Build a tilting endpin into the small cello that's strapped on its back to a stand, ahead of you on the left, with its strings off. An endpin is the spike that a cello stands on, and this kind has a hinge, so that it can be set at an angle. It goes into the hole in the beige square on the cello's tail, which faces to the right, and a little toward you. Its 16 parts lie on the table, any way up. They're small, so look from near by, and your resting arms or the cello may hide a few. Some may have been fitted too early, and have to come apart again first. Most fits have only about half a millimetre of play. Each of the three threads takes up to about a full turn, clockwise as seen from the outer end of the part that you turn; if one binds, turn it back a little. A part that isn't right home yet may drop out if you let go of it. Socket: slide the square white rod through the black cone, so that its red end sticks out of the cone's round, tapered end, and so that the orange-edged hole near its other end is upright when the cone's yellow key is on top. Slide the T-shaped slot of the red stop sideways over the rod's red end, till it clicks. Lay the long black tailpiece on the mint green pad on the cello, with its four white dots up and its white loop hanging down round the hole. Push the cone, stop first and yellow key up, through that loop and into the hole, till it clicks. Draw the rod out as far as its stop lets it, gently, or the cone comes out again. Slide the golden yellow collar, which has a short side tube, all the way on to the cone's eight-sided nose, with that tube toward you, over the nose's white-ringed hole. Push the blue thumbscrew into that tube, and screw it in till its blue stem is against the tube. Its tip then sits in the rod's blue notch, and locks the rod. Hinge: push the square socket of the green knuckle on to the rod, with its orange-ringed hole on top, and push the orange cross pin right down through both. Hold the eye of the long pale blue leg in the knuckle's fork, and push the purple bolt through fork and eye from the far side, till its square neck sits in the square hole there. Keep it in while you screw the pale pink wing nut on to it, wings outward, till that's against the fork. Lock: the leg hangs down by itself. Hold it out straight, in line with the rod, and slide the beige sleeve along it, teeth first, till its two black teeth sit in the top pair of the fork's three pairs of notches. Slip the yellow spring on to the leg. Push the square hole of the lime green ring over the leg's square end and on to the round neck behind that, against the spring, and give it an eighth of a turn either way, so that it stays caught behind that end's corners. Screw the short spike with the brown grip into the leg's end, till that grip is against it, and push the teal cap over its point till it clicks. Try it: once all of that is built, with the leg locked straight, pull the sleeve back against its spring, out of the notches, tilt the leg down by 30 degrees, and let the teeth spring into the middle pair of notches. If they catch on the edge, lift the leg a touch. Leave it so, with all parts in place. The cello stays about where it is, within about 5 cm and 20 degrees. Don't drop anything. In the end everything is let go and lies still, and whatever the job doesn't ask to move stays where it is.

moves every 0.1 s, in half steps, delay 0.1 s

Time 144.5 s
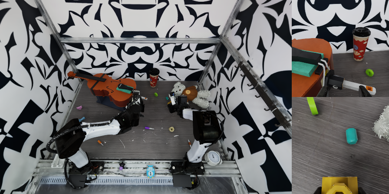C553 R551718392476568569593496537036 L489668375507514599600504493033

R476462500528472472490 L503468511466534550500
R472456501535470467490 L499460510464538549500
R469452502539468465490 L492450506465540544500
R469450502542468465490 L487460499464542540500
R470448503545470465490 L487474494462544539500
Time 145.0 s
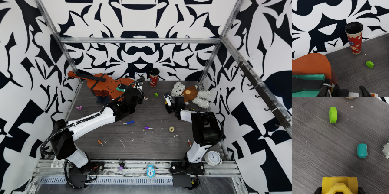C553 R545715392474563573583476550036 L491656381519532593594523473033

R470446500548470465490 L485490489459544536500
R469444499549470463490 L488504489456546533500
R469440499551472465490 L491526486452548532500
R470438497551474465490 L488538481451550531500
R470436494552476463490 L484542470450550525500
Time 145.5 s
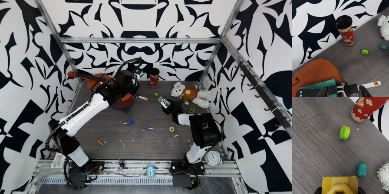C553 R538711391469551580565450557036 L487646384532552579581528449033

R470436492553476465490 L482538463451550518500
R471434487553478465490 L484540456451550510500
R472434486553480465490 L485544454451550504500
R472430483555482466490 L491556454450550498500
R472428483555482466490 L496564456451550491500
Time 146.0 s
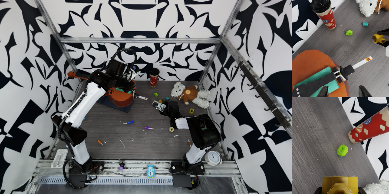C553 R531706388464538585542425551036 L483650382544572554564517425033

R476430481554484467490 L505582464457546488500
R479430481551488470490 L513590474464540483500
R482434481547490475490 L517590481469534483500
R480432477548492473490 L518562486479526487500
R476430473551492473490 L517528493489518488500
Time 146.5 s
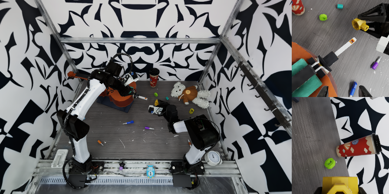C553 R524700385460524588522409535036 L481665378556579525548494413033

R471428469554492470490 L514504494498512490500
R473428470554494473490 L510498492500508492500
R483436477546498479490 L505502494498506493500
R485450487535500485490 L504500493497506494500
R487464494525502490490 L503498494498504496500
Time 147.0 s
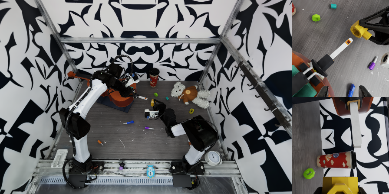C553 R517691380455508589506401512036 L483668378560577521544491411033

R486476498518504492490 L501496496
R486482501514504494490
R489480503512504495490
R489476506513504498490
R489476506513504498490
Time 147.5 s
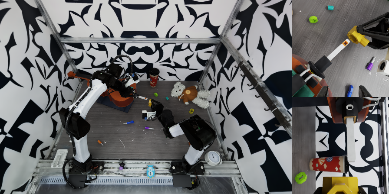C553 R513690379454504589501400505036 L484667378561576520542489410033

R489480506513504498490
R496482504510504498490
R502482504508504500490
R504482504508504500490
R503482503507504501490
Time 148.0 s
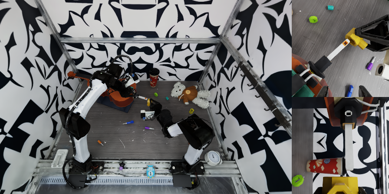C553 R511689380455503589499400503036 L484667378561576520542489410033

R503482503507502501490
R504482501507502501490
R504484501507502501490
R504486501506502500490
R503490500
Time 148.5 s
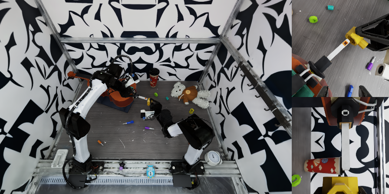C553 R511688380455501589499400501036 L484668378561576520542489410033

R501494501
R501496501
R500496500
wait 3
R500494500501502501490
R500492503504504498490
R497492503
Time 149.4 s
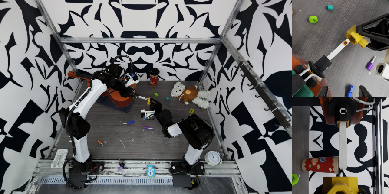C553 R511687380456500590499400499036 L484668378561577519542489410033

R494494503
R490498502
R490502502
R487506502
R486510504
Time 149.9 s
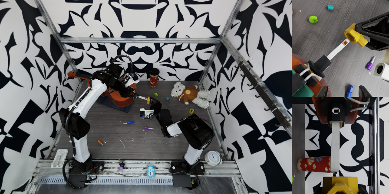C553 R510685381457497590499400496036 L483667378561577520542489410033

R483512504
R482516505
R476520508494500497490
R464520510494498497490
R457520512494498497490
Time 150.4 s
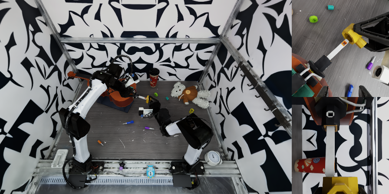C553 R508683382459496591500400495036 L483667378561577520542489410033

R455524511493496496490
R468528506491496495490
R471528506491498495490
R471530506491498495490
R465530506491496495490
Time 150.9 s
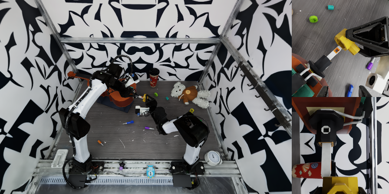C553 R503682384460495591500400494036 L483667378561577520542490410033

R473530503491496495490
R476530503491496495490
R469530502491494495490
R463530505491492495490
R456528504491490495490
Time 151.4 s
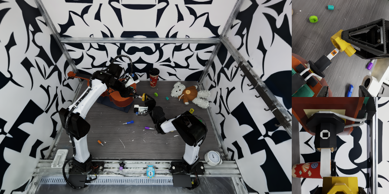C553 R502682386463495593500400495036 L483667378561577520542490410033

R455528500493488493490
R453528495493484493490
R451528491493482493490
R451528491493482493490
R451528491491480495490
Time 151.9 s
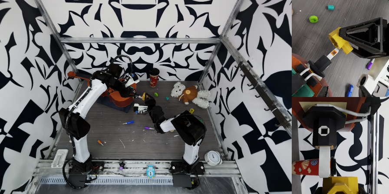C553 R503682387466495594500400495036 L483667378561577520542490410033

R451530491491480495490
R450530490491480495490
R450528490491480495490
R450528490491480495490
R468522493494486495490
R483516495496490496490
R488514495497492497490
R498510496497494497490
R507506495499496499490
R512502495499498499490
R514502494500500500490
R514500494
R517502491
R521502489
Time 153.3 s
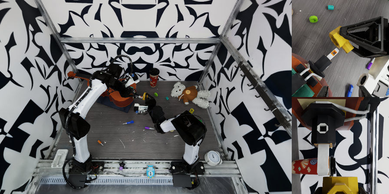C553 R504682387467495594500400494036 L483667378561577520542490410033

R525502487
R522502488
R514502491
R505502491
R504504493
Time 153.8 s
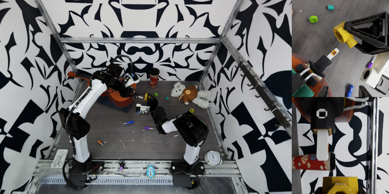C553 R507682387468494595500400494036 L483667378561577520542490410033

R504504493
R504504493
R503502494
R501500496
hold
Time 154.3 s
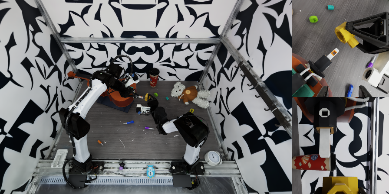C553 R507682386467495594500400494036 L483667378561577520542490410033

hold
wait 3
R494508497497496500490
R488512495494492500490
R487514494493490499490
R485518492493488499490
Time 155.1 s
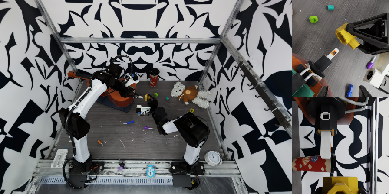C553 R507683385464495593500400495036 L483667378561577520542490410033

R485522492490488499490
R483526492489488498490
R484526494489488498490
R490522496490492496490
R493518499491496498490
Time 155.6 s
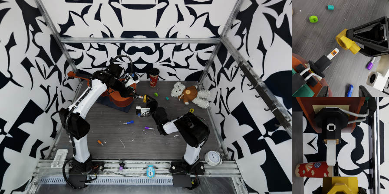C553 R504684384458497591500400497036 L483667378561577520542490410033

R496516499493498499490
R497514500493498499490
R497514500494498497490
R497512500
R500508500
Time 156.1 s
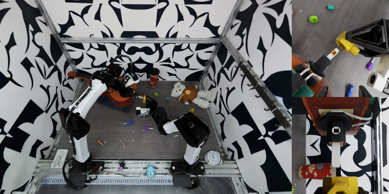C553 R504685383457499590500400499036 L483667378561577520542490410033

R500504500
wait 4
R496500499
R491500498
R489502501
R488502505
R482502505
R478504507
R474504508
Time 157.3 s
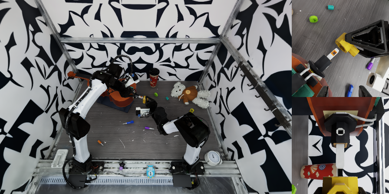C553 R503686383456500590499400500036 L483667378561577520542490410033

R474508511
R475512513
R474514514
R479516511
R479514511
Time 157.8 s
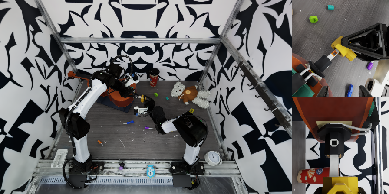C553 R500685384456499590500400499036 L483667378561577520542490410033

R481514509
R479512511
R477514511
R481514509
R485514508
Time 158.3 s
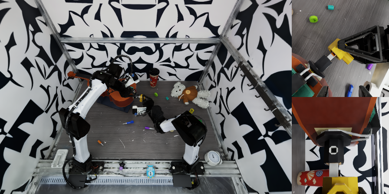C553 R497684385456499590500400499036 L483667378561577520542490410033

R489514506
R489514506
R489514506
R490512505
R497508503
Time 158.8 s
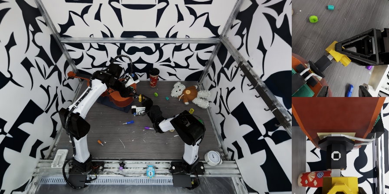C553 R496685386456500590500400500036 L483667378561577520542490410033

hold
hold
hold
hold
R499500501503502500490
R497500503503504500490
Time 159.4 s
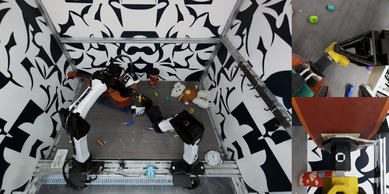C553 R496686386457501590499400500036 L483667378561577520542490410033

R496500502
R494494500
R497488500
R499488501
R500490500
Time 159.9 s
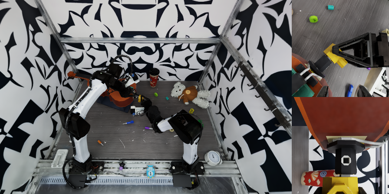C553 R495688387458501591499400501036 L483667378561577520542490410033

R499490499
R499490499
R497492500
R497494500
R497496500
hold
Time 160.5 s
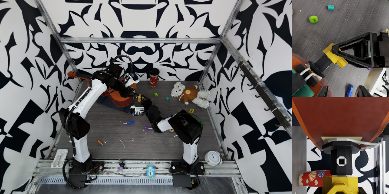C553 R495686387458500591499400499036 L483667378561577520542490410033

hold
R499500501
R499502501
R497502500
R497502500
R496502502
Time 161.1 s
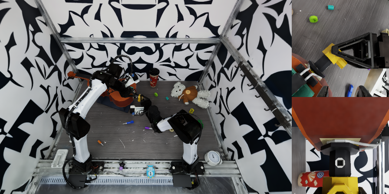C553 R494686387458499591499400499036 L483667378561577520542490410033

R496500502
R490502502
R485502502
R487502502
R486502504499498499490
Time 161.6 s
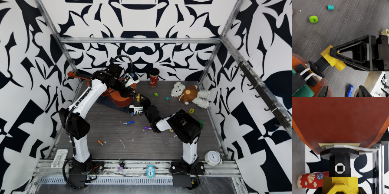C553 R493686387458499591500400498036 L483667378561577520542490410033

R485502502
R486502501
R486502501
R485502502
R480502504
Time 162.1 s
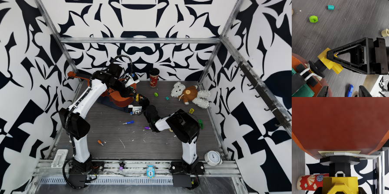C553 R491686388459499591499400498036 L483667378561577520542490410033

R480502504
R482502502
R482502502
R482502500500496500490
R480500498500494500490
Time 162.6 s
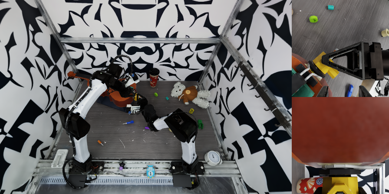C553 R488686389459499591499400498036 L483667378561577520542490410033

R484500497500494500490
R486498495500494500490
R486498495500494500490
R487498496500494500490
R487498496500494500490
R486498495500494500490
R487498496500494500490
R487498496500494500490
R487498496500494500490
R487498496500494500490
R497500500500498500515
R504500504500502500515
R504500504500502500514
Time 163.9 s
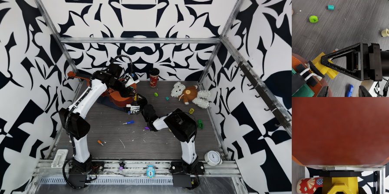C553 R488686389459499591500400498042 L483667378561577520542490410033

R510504504
R517508499499488499500
R521510497498474496500
R527510494498460496500
R535506491498456496500
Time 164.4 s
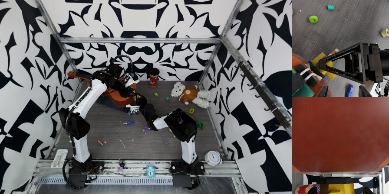C553 R487686389451499587500400498049 L483667378561577520542490410033

R527494482501450499500
R518488474501448499500
R511488473501458499500
R513488471501460499500
R515490471501458499500
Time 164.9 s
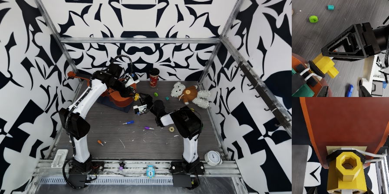C553 R491688390431500572499400499050 L483667378561577520542490410033

R517490475501464499500
R516490482501478499500
R509490484500488500500
R506490487500494500500
R510490492
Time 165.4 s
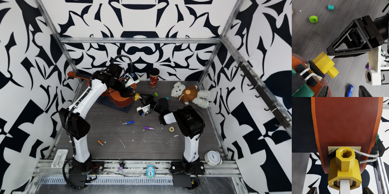C553 R492688387420500560499400498050 L483667378561577520542490410033

R511490494
R511492497
R511496497
R510506498
R507514501
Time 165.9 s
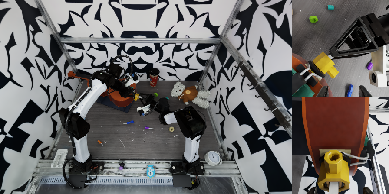C553 R492685386419498558500400496050 L483667378561577520542490410033

R504512501
R501508501
R501506501
hold
hold
